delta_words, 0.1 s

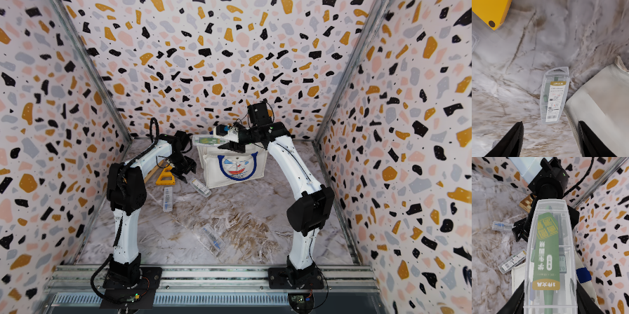R -46 540 541, -84 48 24, -2 -47 88, 40. L -207 795 559, 22 97 2, 56 -14 81, 56. Camera 884, 1 76 65, 100 -2 0

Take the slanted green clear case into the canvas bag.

R right 22 down 24 away 89 tipaway 10 ccw 3 close 7 L right 15 down 10 away 12 tipaway 3 cw 7 tipright 1 close 1
